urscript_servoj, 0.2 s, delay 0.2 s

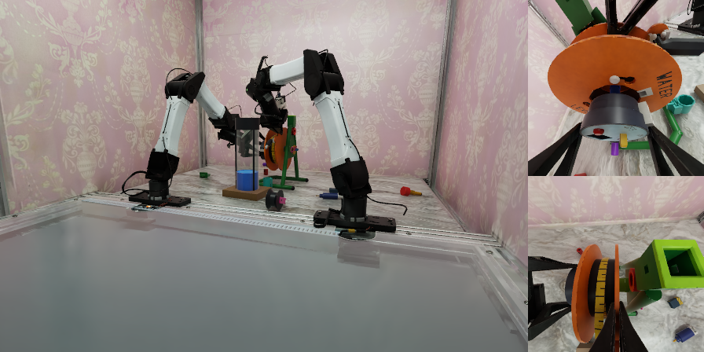R joints 54 113 109 -60 40 51, 359 9 218, 71 -11 -70, -11 -99 4, 5. L joints -7 113 78 -22 67 84, 407 94 146, 9 -94 -33, -89 7 -44, 82. Camera -796 -343 273, 92 33 -19, 34 -94 0
servoj([0.9447, 1.9805, 1.9092, -1.0463, 0.6937, 0.8854]) # right
rq_move(242) # right
servoj([-0.1247, 1.9693, 1.3527, -0.3857, 1.1716, 1.4607]) # left
rq_move(33) # left

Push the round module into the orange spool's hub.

servoj([0.9459, 1.9799, 1.9103, -1.0495, 0.7071, 0.8873]) # right
rq_move(255) # right
servoj([-0.1452, 1.9619, 1.3557, -0.3620, 1.1746, 1.4245]) # left
rq_move(146) # left
